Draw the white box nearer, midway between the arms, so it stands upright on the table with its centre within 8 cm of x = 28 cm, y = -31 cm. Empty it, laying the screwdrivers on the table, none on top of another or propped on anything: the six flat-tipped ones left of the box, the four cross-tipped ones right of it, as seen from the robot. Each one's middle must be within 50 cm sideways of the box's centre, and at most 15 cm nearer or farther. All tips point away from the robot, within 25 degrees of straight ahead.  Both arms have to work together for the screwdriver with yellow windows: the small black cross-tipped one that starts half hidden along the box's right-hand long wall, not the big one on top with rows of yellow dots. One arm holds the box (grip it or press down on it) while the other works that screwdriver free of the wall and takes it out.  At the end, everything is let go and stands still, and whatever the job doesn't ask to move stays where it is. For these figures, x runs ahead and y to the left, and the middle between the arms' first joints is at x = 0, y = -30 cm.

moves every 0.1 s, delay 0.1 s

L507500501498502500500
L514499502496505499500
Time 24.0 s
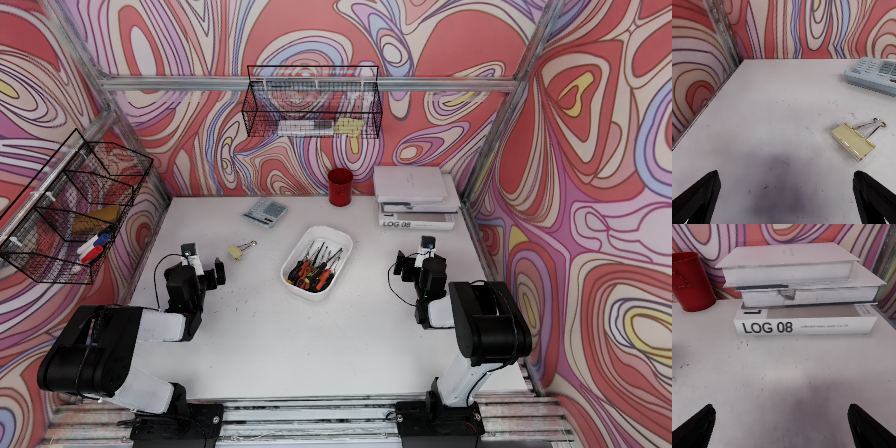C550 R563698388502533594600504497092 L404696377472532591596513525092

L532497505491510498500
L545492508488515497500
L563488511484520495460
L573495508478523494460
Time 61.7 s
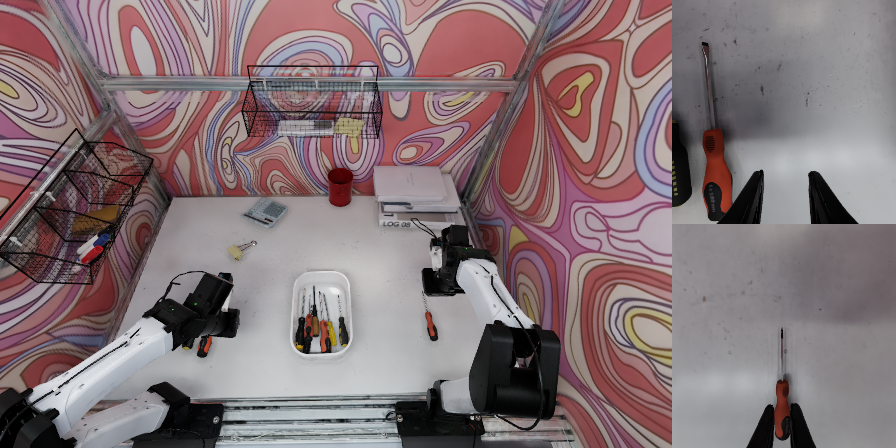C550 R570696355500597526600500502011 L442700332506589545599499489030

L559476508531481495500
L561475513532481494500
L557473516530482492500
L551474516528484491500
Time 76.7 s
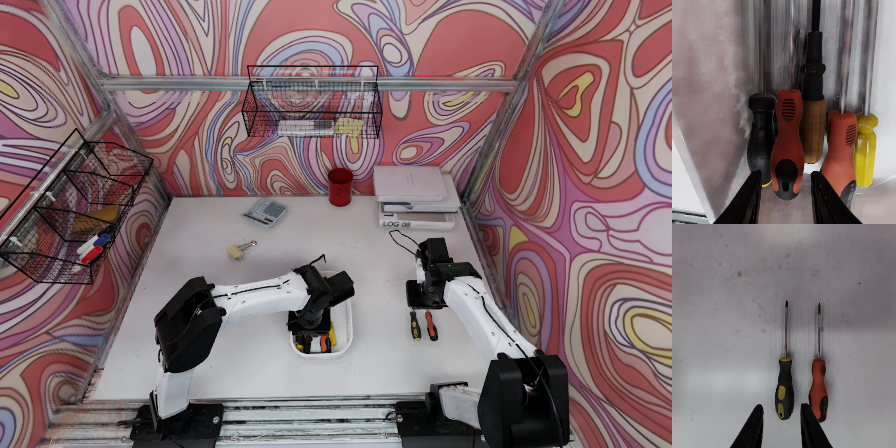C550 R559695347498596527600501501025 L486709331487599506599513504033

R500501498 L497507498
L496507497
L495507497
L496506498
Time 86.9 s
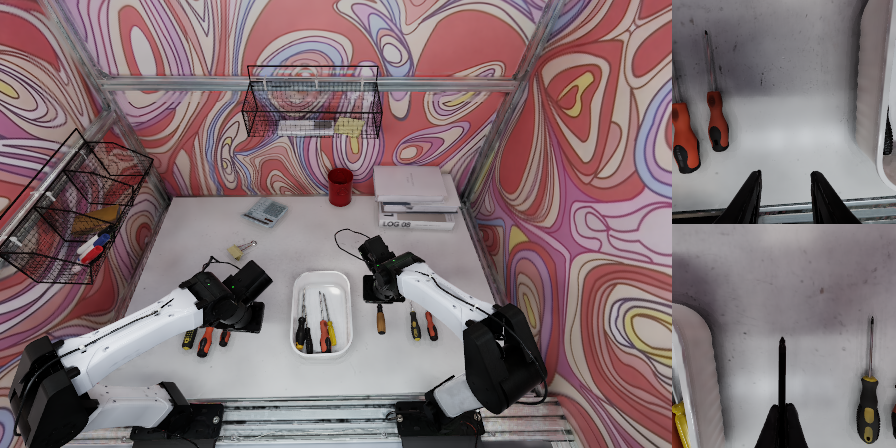C550 R539703351501596527600500497004 L458692331501597526600501494033

R532527509510495499496 L571500509501490500479
R515525512511494501496 L561502506500491501479
R500516517512494503496 L540504504499492502488
R495512517511496503496 L525505502499493503500
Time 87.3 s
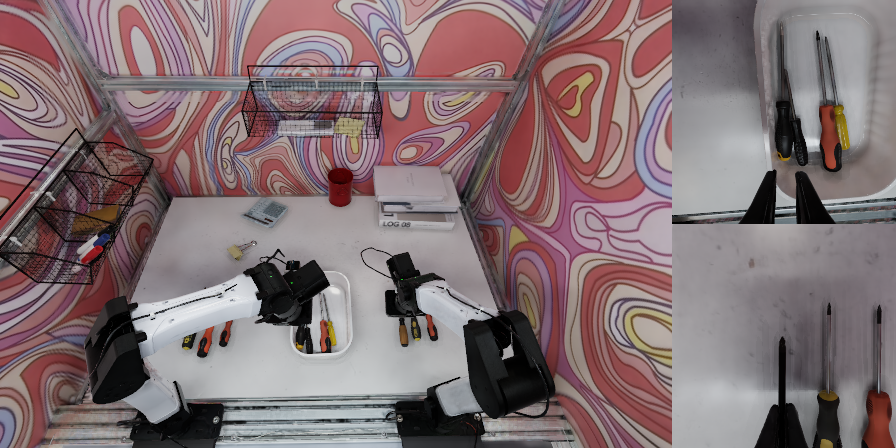C550 R549716350503596529600496500004 L484690334503596528600497499012

R494504516509498503496 L506507500498495504500
R495498515508499503496 L497508499498496505500
R495494513507499503496 L493508499498497505500
R496493509506499502496 L493509499499498505500
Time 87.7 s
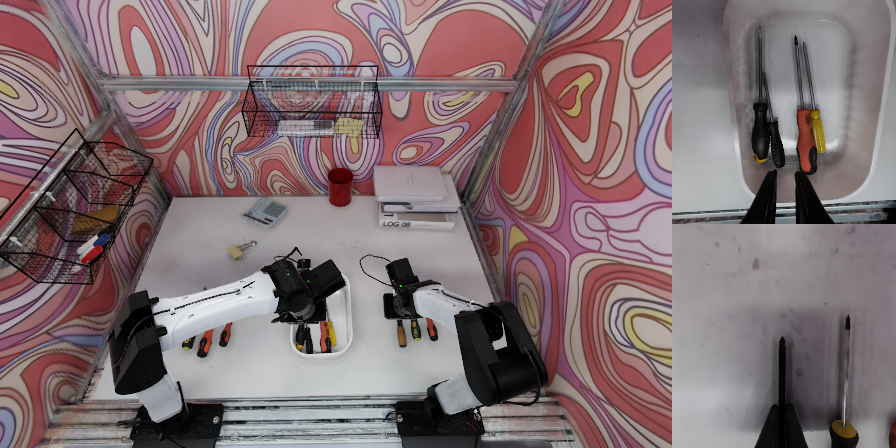C550 R549719352502595531600497501004 L487689334502596527600497502012

R497493508506500502496 L495508500499499505500
R497493508505500502496 L495509500499499505500
R497493507505500502496 L496508499499500504500
R497493507505500502496 L497504499
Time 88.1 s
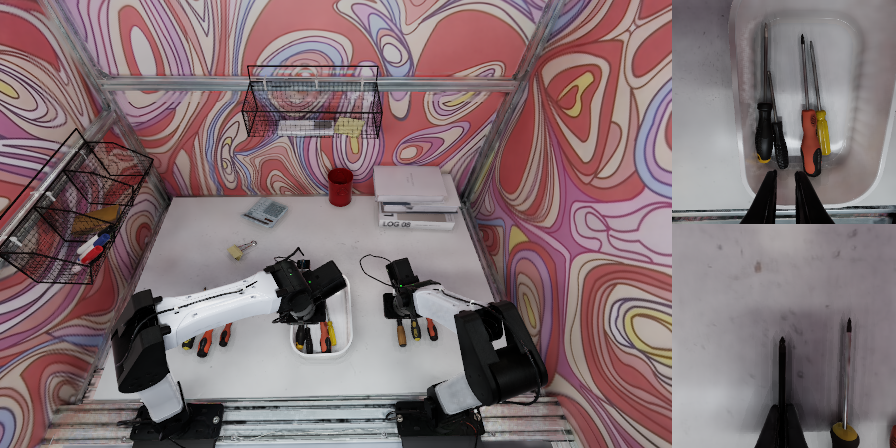C550 R549719352502595532600497502004 L486691334499596527600500503012

R497493507505500502496 L498501499
R497493507505500502496
R497493507505500502496
R497493506505500502496
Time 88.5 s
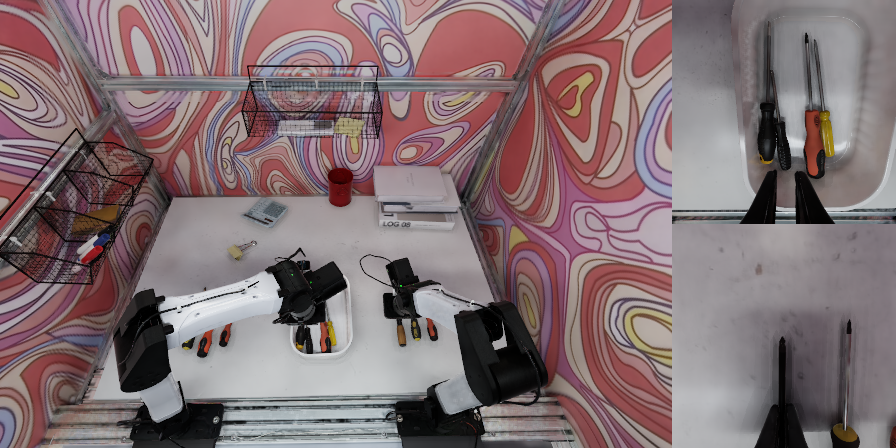C550 R549719352502595532600498502004 L486691334498596527600501503012

R498493506504500502496
R498494505503500501496
R499495502
R500496500
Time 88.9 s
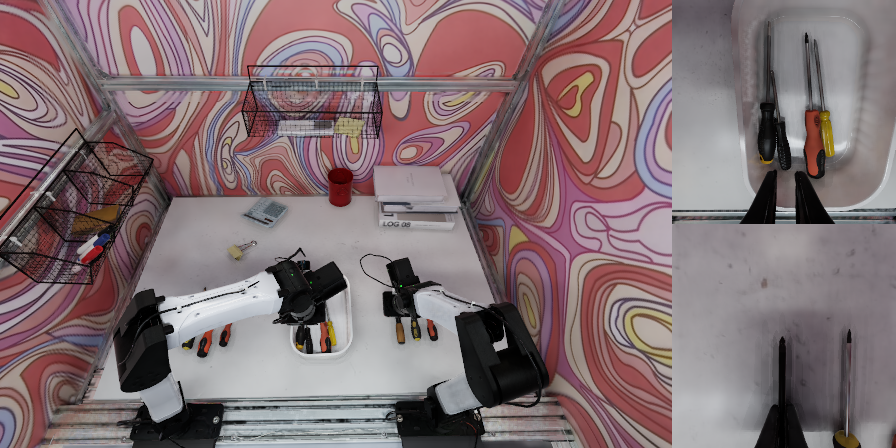C550 R548718354500593536600499502004 L486691334498596527600501503012

R500497499
R500499498
R500500498
hold
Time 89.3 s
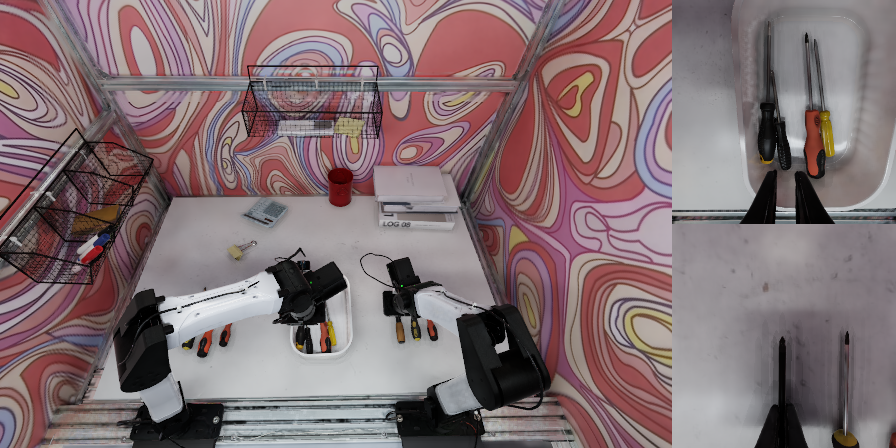C550 R548717354500593536600499502004 L485691334498596527600501503012

hold
hold
hold
R500498502
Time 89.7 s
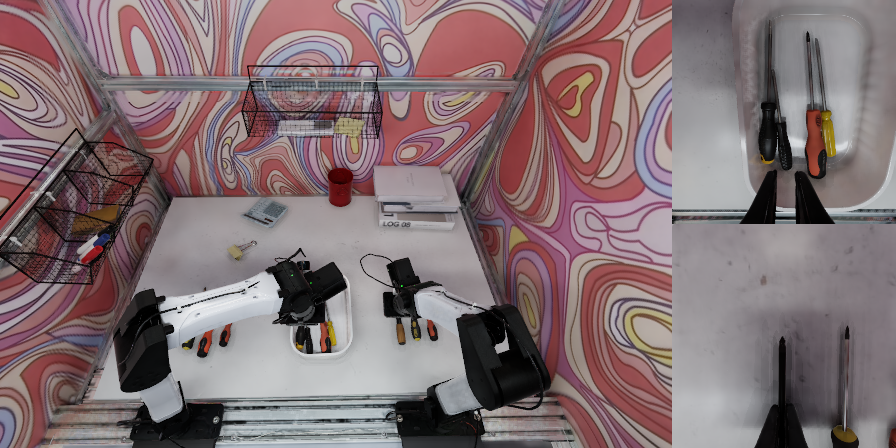C550 R548718353501594535600499502004 L485692334498596526600501503012

R500498502
R500499502
hold
hold
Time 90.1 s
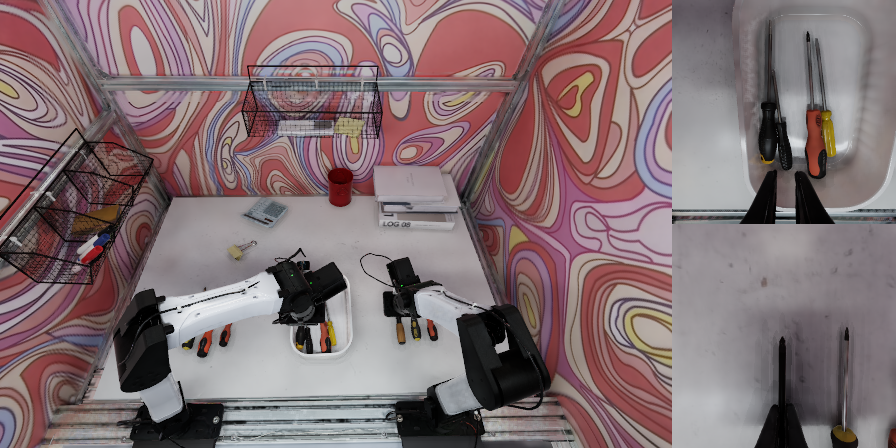C550 R548717353501594535600499502004 L485692334498596526600501503012

R499499501501500501514 L500503506500500502500
R499499501501500501509 L499506511501501504500
R499494501501500500507 L498514525502502511500
R500490501 L498520538503503516500
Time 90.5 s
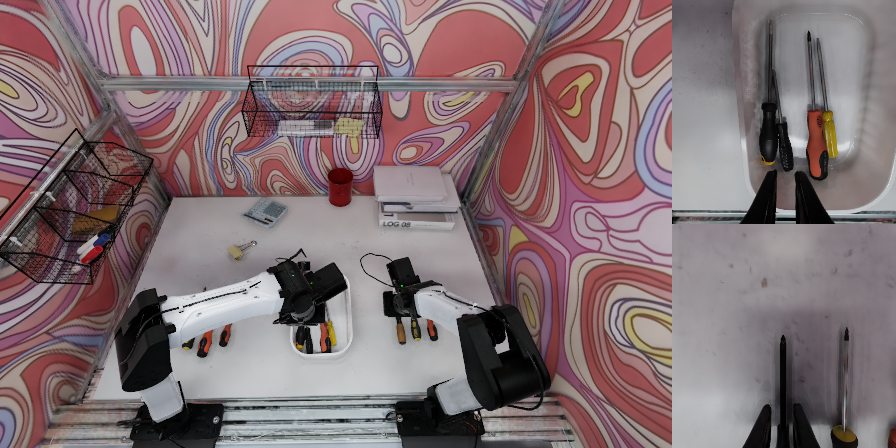C550 R548717353500593536600499502014 L485693334496596526600504502012

R500476500499500500500 L496527548504503519500
R501466498497500500500 L491530549504504520500
R501457496493500500500 L487534541504504516500
R502455491489500499500 L486535535503503512500
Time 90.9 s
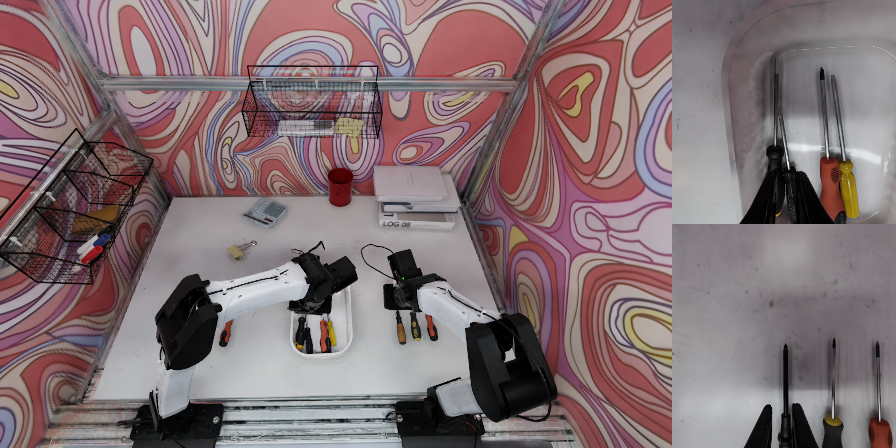C550 R547708356499592538600500502013 L485703347480594528598521500012

R503467485486500499500 L488532527503502506500
R505479481485500498500 L490533522502502503500
R506496479486500498500 L493527515
R506505481489500498500 L497520513
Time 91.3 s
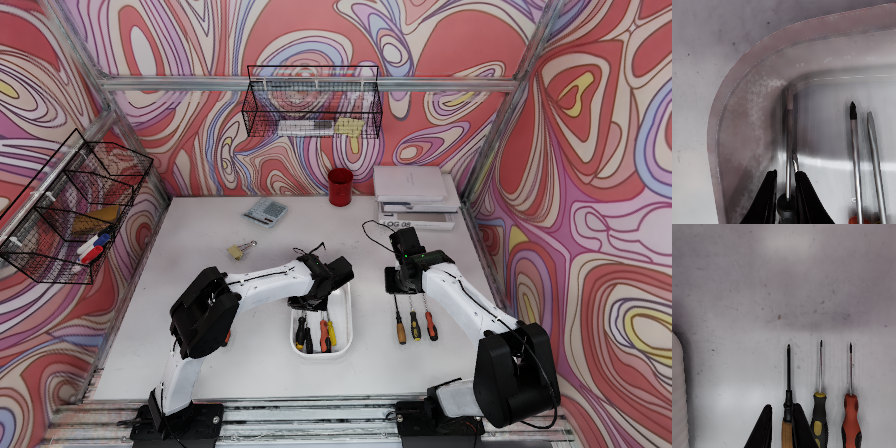C550 R546693357499594533600501502013 L480713353473592529596528499012

R505509486491500498500 L500512511
R504508490494500499500 L501507509
R503507493495500499500 L499507507
R503507495496500499500 L498506505
